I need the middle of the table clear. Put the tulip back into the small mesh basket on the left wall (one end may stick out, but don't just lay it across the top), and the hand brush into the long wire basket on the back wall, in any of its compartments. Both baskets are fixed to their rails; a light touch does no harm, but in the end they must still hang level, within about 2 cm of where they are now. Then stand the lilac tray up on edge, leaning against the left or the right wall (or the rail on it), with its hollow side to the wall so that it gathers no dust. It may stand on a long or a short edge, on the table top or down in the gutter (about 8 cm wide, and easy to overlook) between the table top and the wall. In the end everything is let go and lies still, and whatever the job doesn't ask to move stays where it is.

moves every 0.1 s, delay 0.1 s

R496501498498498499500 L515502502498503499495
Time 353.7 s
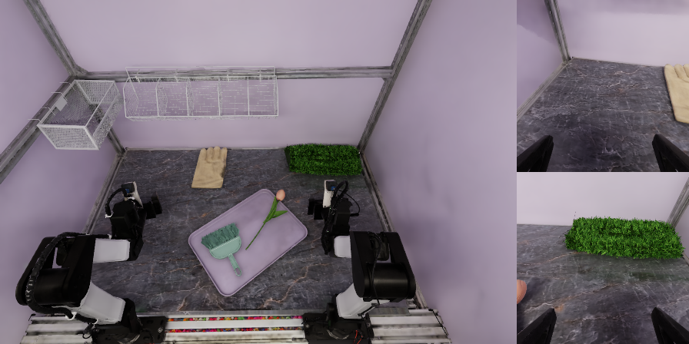C551 R561700383498535594600500502091 L394698382479528594598502521092

R491501496496496498500 L530504503496506498495
R488501494494494498500 L542505505494508497500
R489498495495494498500 L533501505496506497500
R487497494495493498493 L530498505496505497495
R486497494494492498493 L532498503496505497495
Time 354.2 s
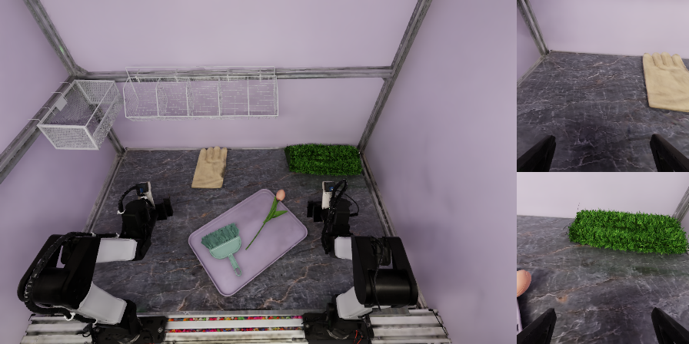C551 R559701381496540591600498505090 L407701382489534593599501511086

R484497492494491497500 L539498502495506497500
R486495495495493498500 L532495502497505497500
R485497493495493498495 L530495499496504498495
R485497492494492498495 L532496497496504498495
R484496490493491497500 L539495496495505498500
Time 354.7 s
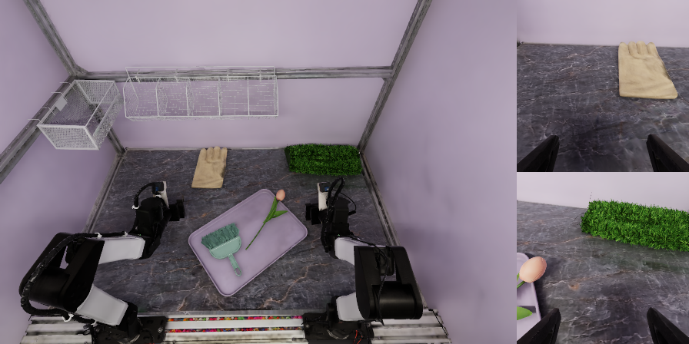C551 R555702378490547588599497513082 L421702382500541591600499501080

R487495493495493498500 L532495498497504498500
R486496492495492498500 L529495496496503498494
R486498489494492498500 L530495493496504499494
R485496487493491498500 L537495491495505499500
R487494490495492498500 L531493493497504499500
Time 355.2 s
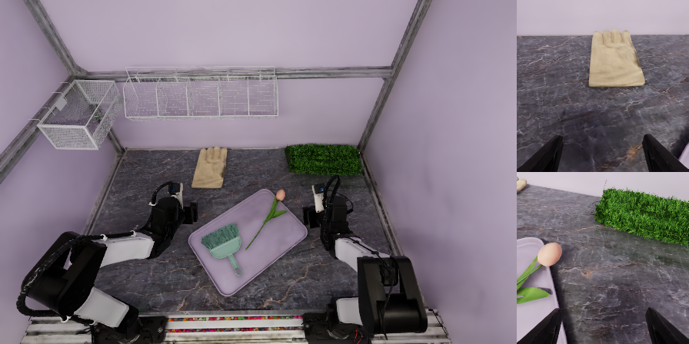C551 R551702374484554583598496521080 L436704378509547588600498491073

R487494489495492498493 L528493491496503499495
R486497486494492498493 L528494488496504500495
R484496484493491498500 L535493485495505500500
R487494488495492499500 L529492488497504500500
R488494487495492499495 L527491487497503500495
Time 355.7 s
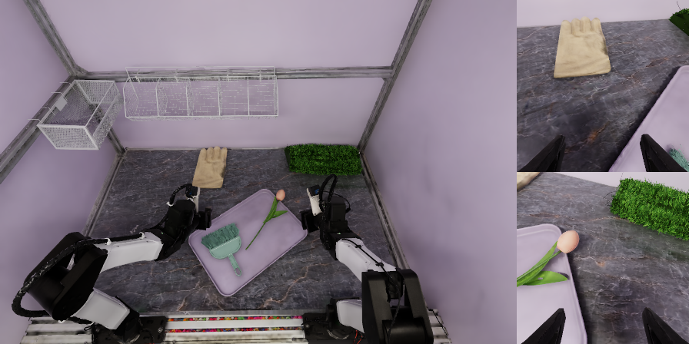C551 R547701369479560577595495529074 L451704372519553583598497480069

R488495484494492499495 L526492483497503501495
R485494481494490498500 L532491479496505501500
R487493485495492499500 L526490484497504501500
R488494483495492499500 L523490483497503501495
R488495481494491499500 L523491480497503502495
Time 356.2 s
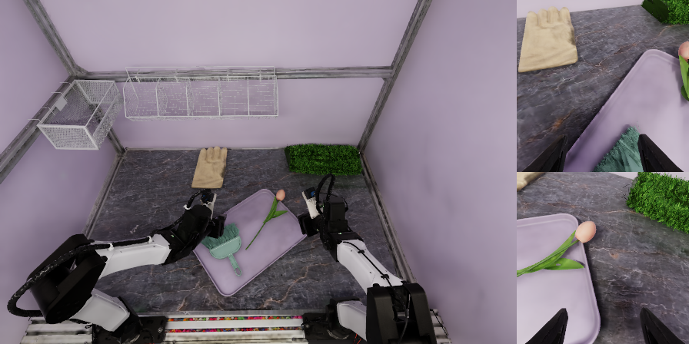C551 R543700363474566571593496538070 L464704364526558577595497470063

R487494477493490499500 L528491474497505502500
R488493482495492499500 L522490480498504501500
R488494481494491499492 L519489480498503502494
R488495478493491499492 L520488477498503503494
R488494477493491499500 L523487473498504503500
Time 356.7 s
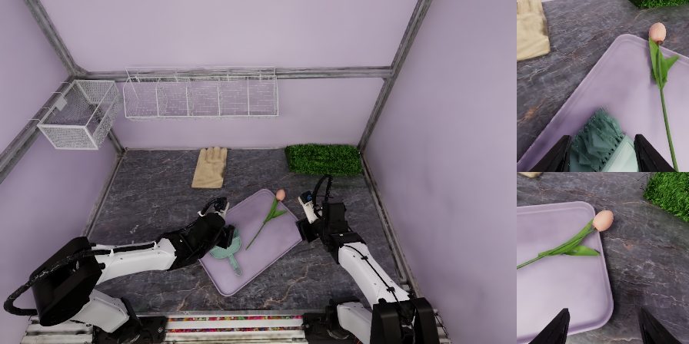C551 R540699357470571564589497545064 L474704355531562572592499462056

R489493480495492500500 L519488477498504502500
R491494481495492500500 L512490481498502502495
R492496482495493500500 L508490484499501502495
R492495483496493500500 L508489485500501502500
R492494485496494500500 L509488486500501501500
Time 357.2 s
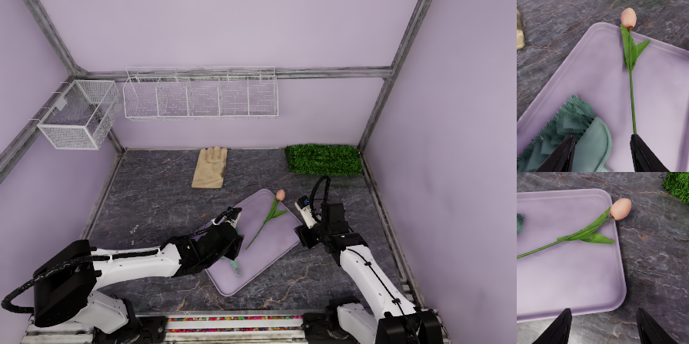C551 R538699351466575557586499552062 L481703344534566566589500454051

R493493487497494500500 L507487490501500501500
R493493490498495501500 L505487493501499500500
R494493491498496501500 L504488495501499500500
R494493491498496501500 L503489495501499500500
R494493492499496501500 L504488495501500500500
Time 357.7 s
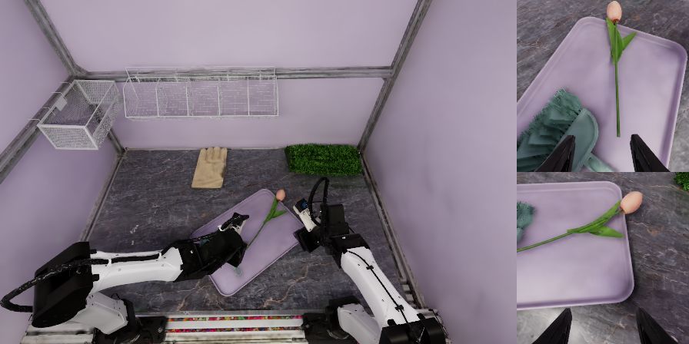C551 R537699347465577553584500555062 L485702339536568564587501451051

R494493492499496501500 L504488495
R494493493499496501500 L504488497
R495493495499496501500 L502488500
R496493497500497501500 L501488502
R496493498 L500488503
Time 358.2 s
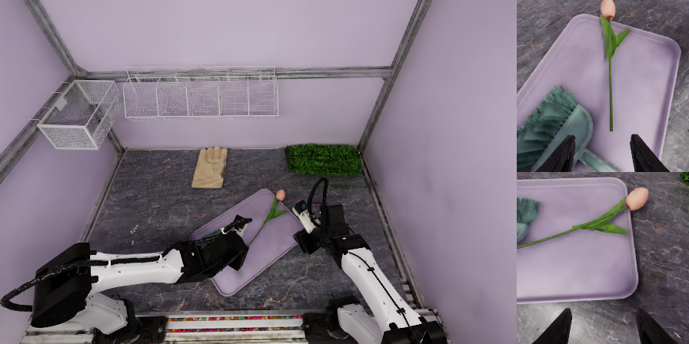C551 R536699345464578551583501556062 L486702337536569563586501449051

R496493498 L500488503
R496493498 L501488503
R496494498 L501490502
R497496499 L500493501
R499499499 L499498500
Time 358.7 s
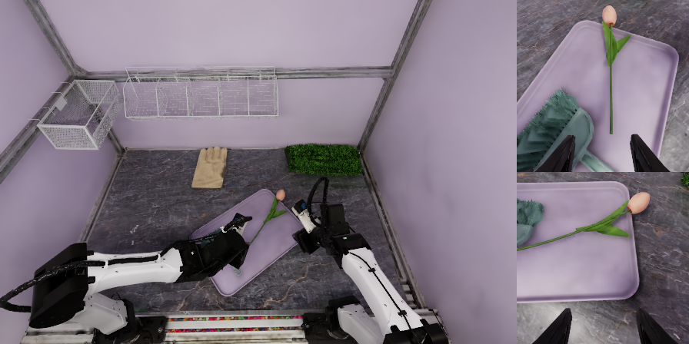C551 R535697345463577551582501557062 L486699338536567565587501450051

hold
hold
hold
hold
L507513504500502500493
L513526508500503501493
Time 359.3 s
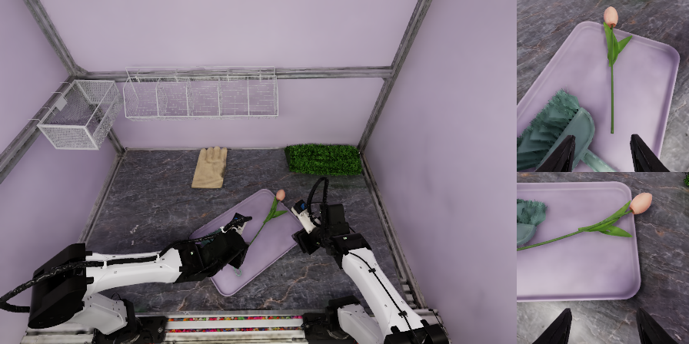C551 R535697345462577551581502558062 L486699338535567565587502451049

L513528508499503501500
L514536509499504502495
L515536511499505500495
L516540515500505499500
L515544517499504500500
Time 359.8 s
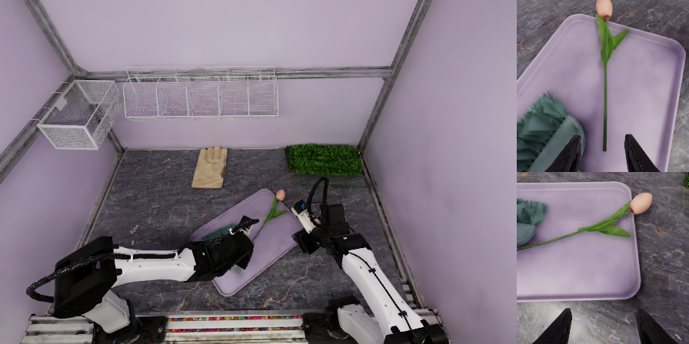C551 R535697345462577551581502558062 L491709341536568564586502449040

L514539516499504499500
L513532516500503499500
L511518512500503498500
L509508508501503497500
L506504505500503498500
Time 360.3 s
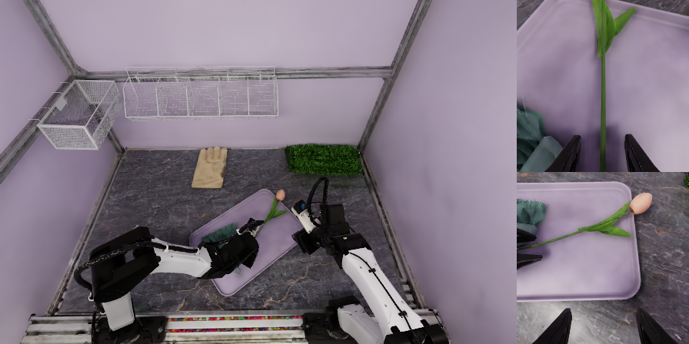C551 R535697345462577551581502558062 L494721346536569563585503448040

L503505503
L501507502
L500508502
L500508501
L500507500
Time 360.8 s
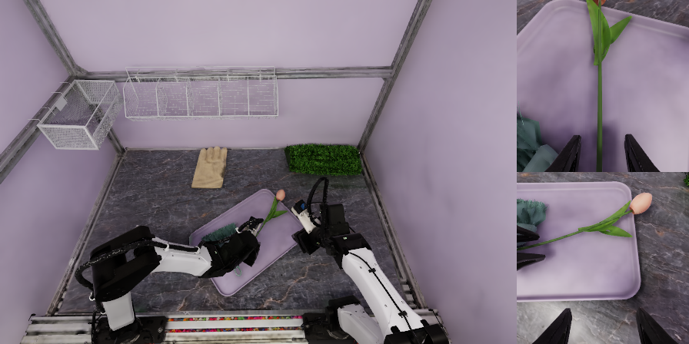C551 R535697345462577551581502558062 L496720347538567563585501447040

L500504499500501501460
L500502500500500500460
L499501500500500500483
hold
hold
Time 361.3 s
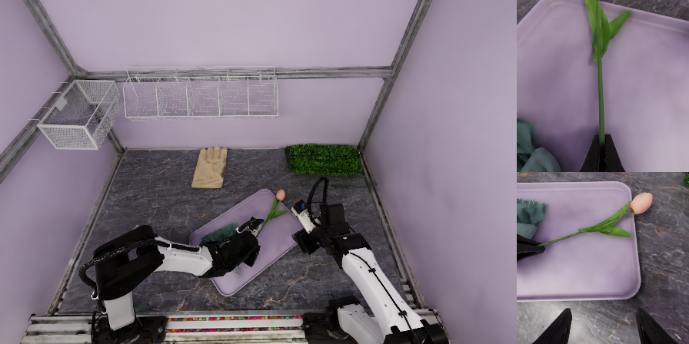C551 R535697345462577551581502558062 L496721347539568562584502446003

hold
L498482500
L499463500
L499445500
L500432500
L499448500
L494474497
L491497495498499504498
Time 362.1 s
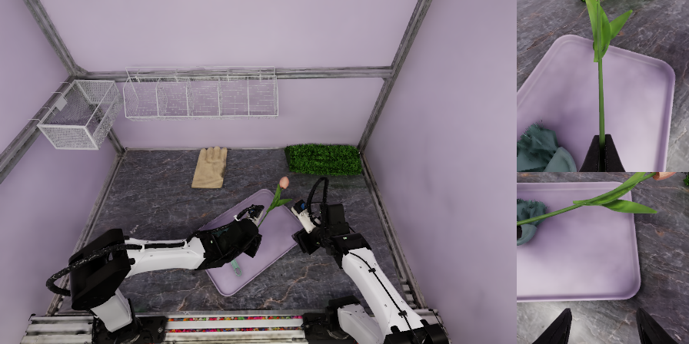C551 R535697345462577551581502558062 L498703348541565563584500446003

L492502495498499504498
L495499497
L496497498
L497496499
L499494499
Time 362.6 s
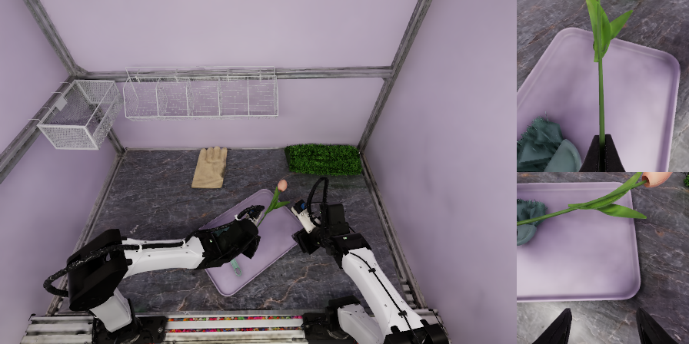C551 R535697345462577551581502558062 L496705347538569561584502445003

L500493500
L500493501
L500495501
L501497501
hold
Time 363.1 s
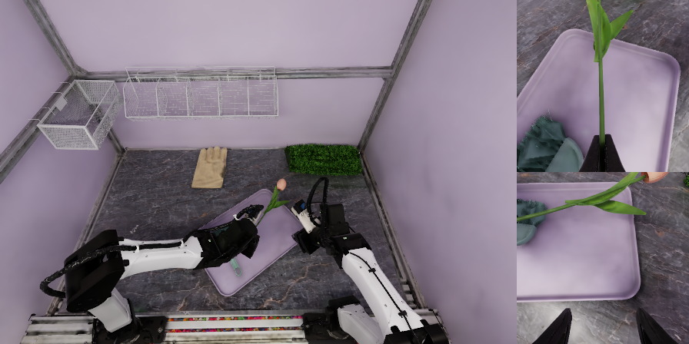C551 R535697345462577551581502558062 L495703347538568562584502446003

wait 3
L489491501501499503498
L477482502502497507498
L466473503503496511498
L471478504503497510498
L468480505502497512498
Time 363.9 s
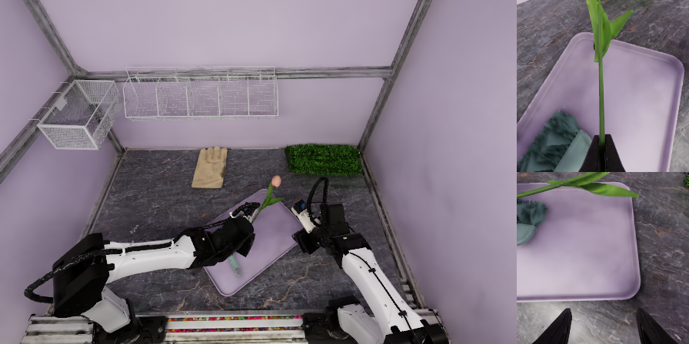C551 R535697345462577551581502558062 L489695347533568566586507450003

L464484504502497514498
L459482503501496516498
L468484502502497513498
R489503499498501499500 L468482503502497513498
R479506499495502499500 L464483502502497515498
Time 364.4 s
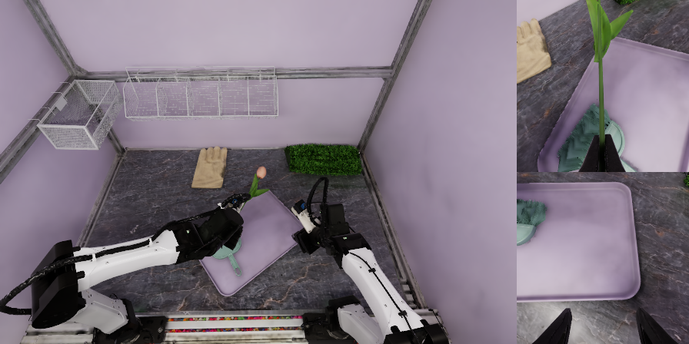C551 R535697345462577551581502558062 L479688348523569569587517454003

R471508499494503498500 L458479503502496517498
R482506502495506499500 L466482503501497514498
R484505502497508499500 L466481503501497514498
R482504501497509498500 L463482502501496515498
R474506499497508498500 L458479502501496517498
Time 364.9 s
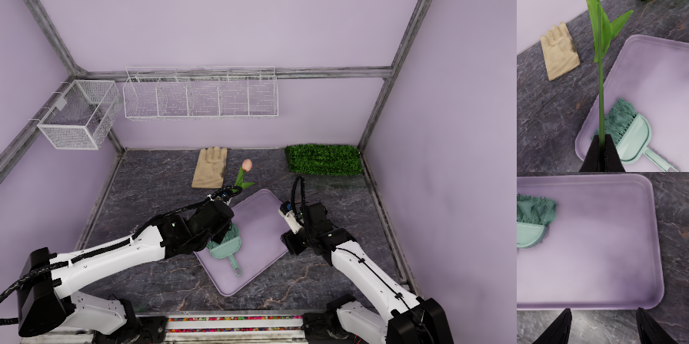C551 R524700344464582545581504558062 L466679350509569572586530460003

R482504500498507499500 L466483501501497514498
R484504500499509499500 L466482501501497514498
R482504498499509499500 L463482501501496515498
R475505496499508498500 L458478502501496517498
R482504498500507499500 L466481502501497514498
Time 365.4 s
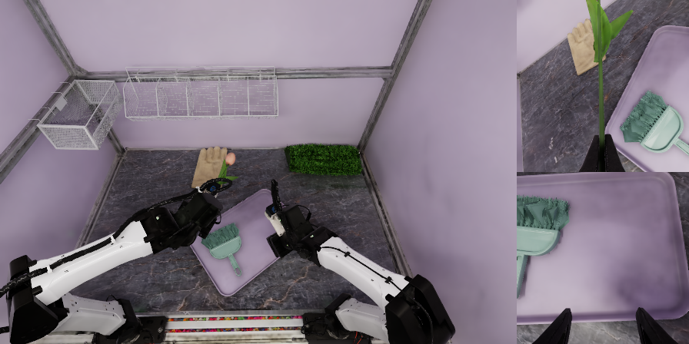C551 R513703341467584542582504556062 L454670351496567574584543466003

R485503498501508499500 L466480501501497514498
R483502497502508499500 L464480501501497515498
R476503493502507499500 L459477502501496517498
R483503496501507499500 L467482501501497514498
R485502496502508500500 L467480500501497514498
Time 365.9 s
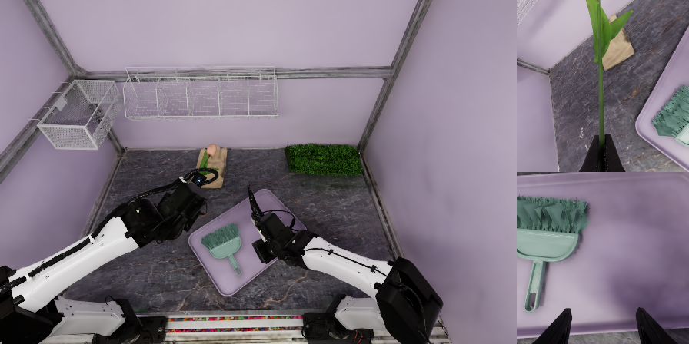C551 R504704338469585543584503554062 L443661352486563576580553471003

R483502494503508500500 L465480500500496515498
R477503489504507500500 L460475502501495517498
R484503493503507500500 L468481501501496514498
R487502494504508501500 L467481500500497514498
R485501493504508501500 L466479501500497515498
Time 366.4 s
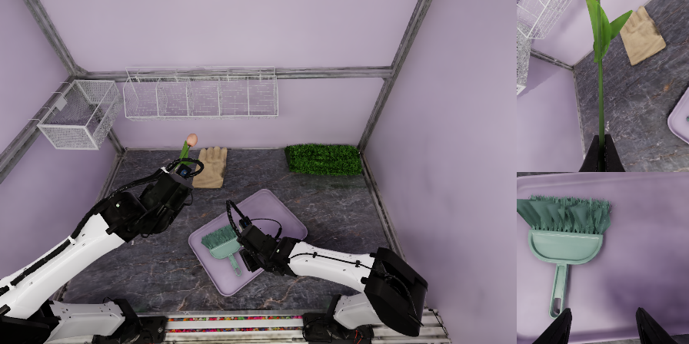C551 R496706333471584545585502552062 L431652353474558577574563478003

R479502488505507501500 L460474502500496516498
R485501492504506501500 L470479501500497514498
R487501492505507502500 L470479500500497514498
R487501491505507502500 L468479501500497515498
R481502486506506502500 L462475502500496516498
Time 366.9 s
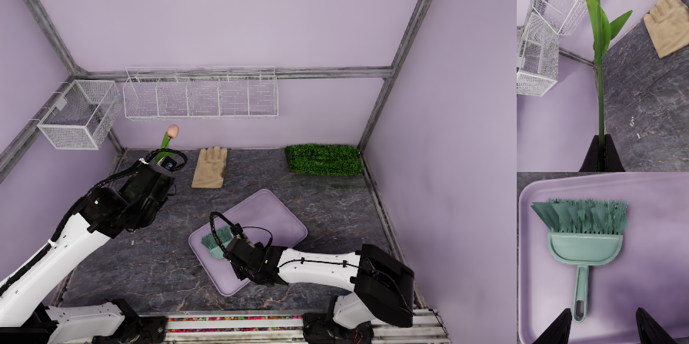C551 R487707327470582549587502549062 L418643354461551577565574484003

R487502490505505501500 L471479502500497513498
R496500498504506501500 L473477503501498513498
R503498505504506501500 L472476505501498513498
R504498506503505500500 L466473506501496514498
R504499505503504499500 L475476505502497511498
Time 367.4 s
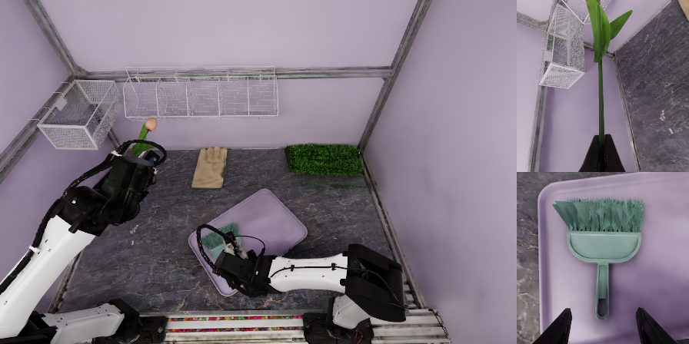C551 R483707323469580551588503548062 L406635354451545575556582488003

R505499505502504499500 L476475505502498511498
R504500504502503499500 L473474506502498512498
R503501502 L466470507502497514498
R503501500 L476475506502499511498
R502502500 L478475507502499511498
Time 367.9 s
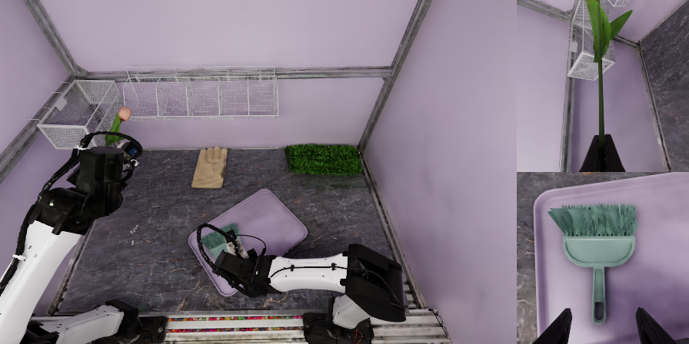C551 R483707325471579554589502545062 L391624354439534572544590495003

R502502499 L477474509502499511498
R501502499 L470470510503498512498
R501502499 L479476510503500509498
R501502499 L480474512503502509498
R501501499 L478473514503502510498
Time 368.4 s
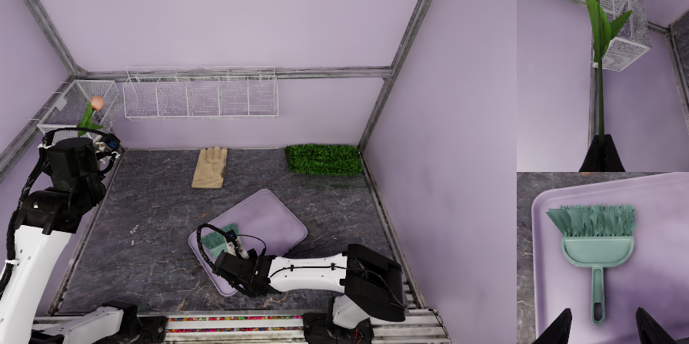C551 R483707325471579554589502545062 L381617354431525568533594498003

L472471515503501511498
L472473523502501511498
L472476532501503511498
L480483534500504509498
L483492540498505507498
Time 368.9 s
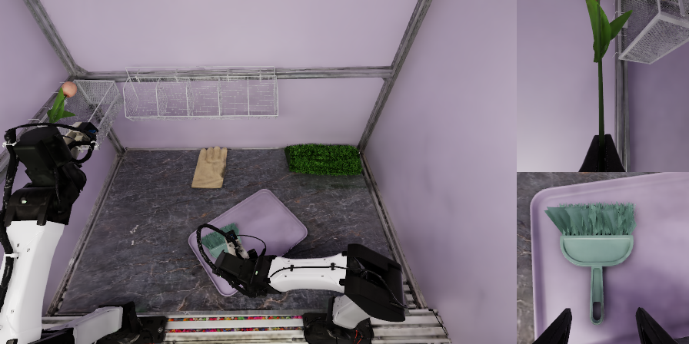C551 R484707325472579554589501545062 L368608357425516564521598501003

L485495544497505505498
L485496543498505504498
L486502545497505503498
L488506547496505502498
L487506549496504501498
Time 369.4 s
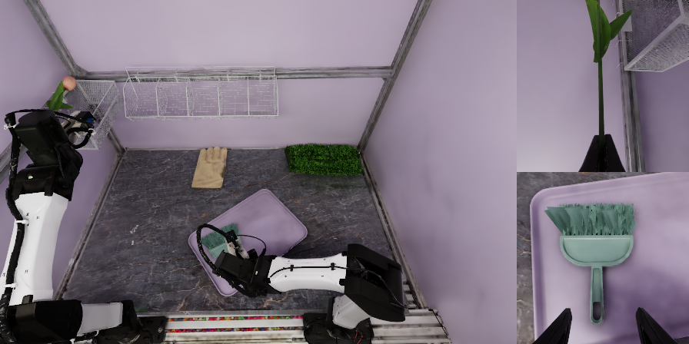C551 R484707325472579554589501545062 L360608370424516563516599495003

L486509550495504501498
L486513549493504500498
L489512541493504500498
L490514537490504500498
L492517532488504500498
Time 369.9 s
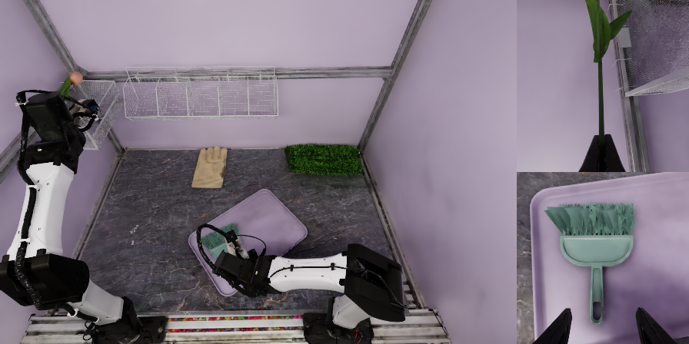C551 R484707325472579554589501545062 L355610386425520563516598489003

L493518529488503499498
L494522526485503499498
L495524522483503499498
L496524519483503499498
L497524514485503499498
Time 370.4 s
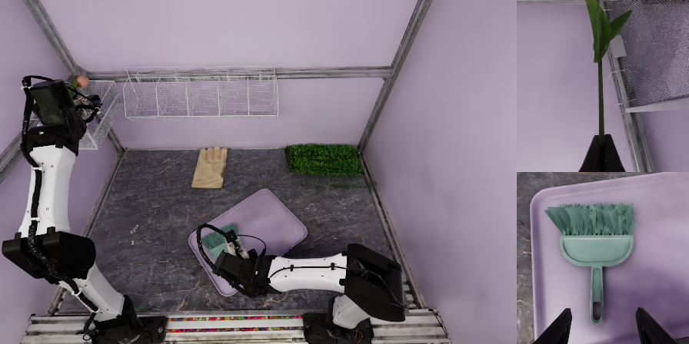C551 R484707325472579554589501545062 L353612394425526560515596477003

L498524513486503498498
L498524513486503498498
L498523514486502498498
L498526514484502498498
L498526513485502498498
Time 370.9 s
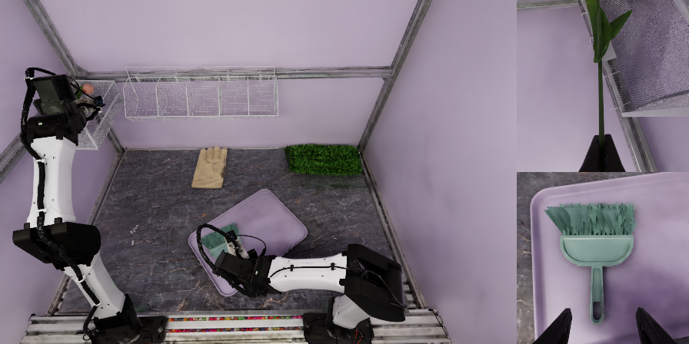C551 R484707325472579554589501545062 L352614397425534557516593466003

L499525510488502499498
L500524507490502499498
L500520507492502499498
L500517507494502499498
L500516508495502499523
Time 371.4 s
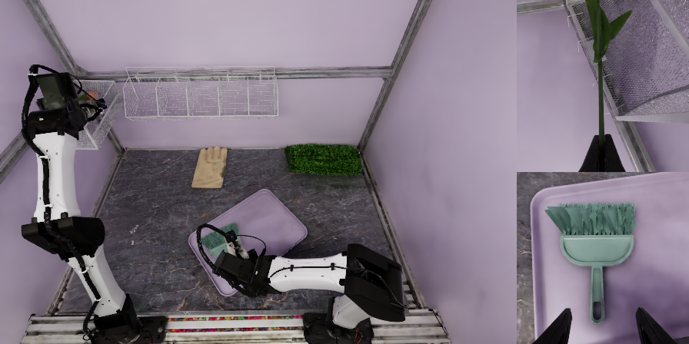C551 R484707325472579554589501545062 L352616398426539555516590458003

L500513508497502499523
L500512508497502499516
L500510507
L500507505
L500502502
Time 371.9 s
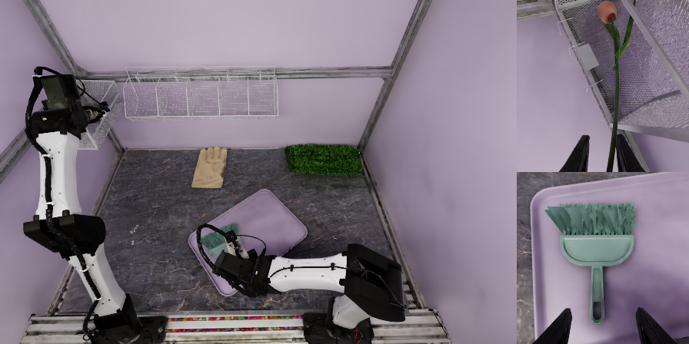C551 R484707325472579554589501545062 L352620400427541554516588455024

hold
L499497499
L499497499
L499497499
L499497498
L499497498
L499497499
L500497499
L500497499
L500497499
L501497499
L500497499
L500497499
L501497499
L500497499
L500497499
L500498499
L500498499
